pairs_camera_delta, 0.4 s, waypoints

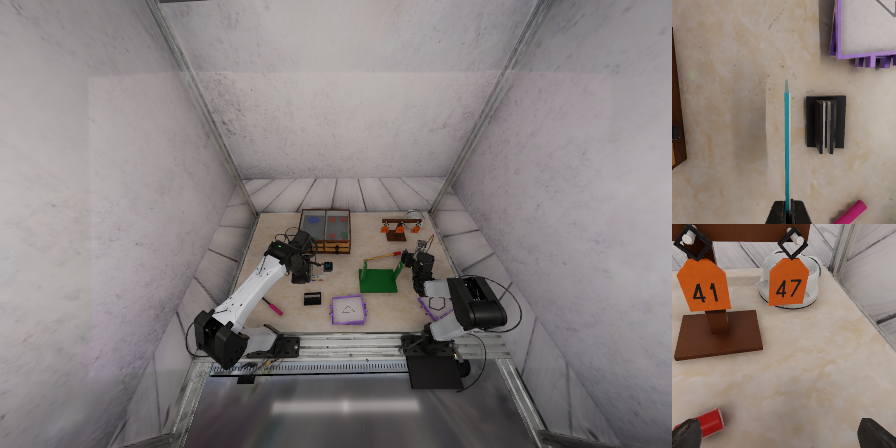R 397 143 939, 25 -44 86, 97 13 -22, 88. L -109 205 754, 21 51 84, 3 85 -52, 2. Camera 902, 0 -65 -76

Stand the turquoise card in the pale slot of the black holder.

L: position x=-10 y=+45 z=-7 rotation rx=-5.6 ry=+1.2 rz=-3.1 grip=-2
